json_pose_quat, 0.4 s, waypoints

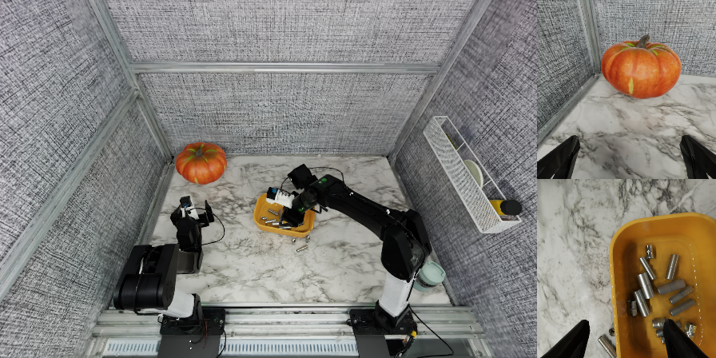R 316 5 134, 8 47 -88, 95 -29 -7, 65. L 366 350 124, 96 23 -18, 23 -97 0, 92. Camera -109 66 872, 63 0 -78, 0 -100 0
{"right": {"position": [0.316, 0.005, 0.134], "rotation": [0.172, -0.783, -0.571, -0.178], "gripper": 0.065}, "left": {"position": [0.366, 0.350, 0.124], "rotation": [0.077, -0.763, -0.090, -0.636], "gripper": 0.092}}

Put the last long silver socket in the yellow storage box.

{"right": {"position": [0.275, -0.038, 0.160], "rotation": [0.120, -0.863, -0.452, -0.193]}}
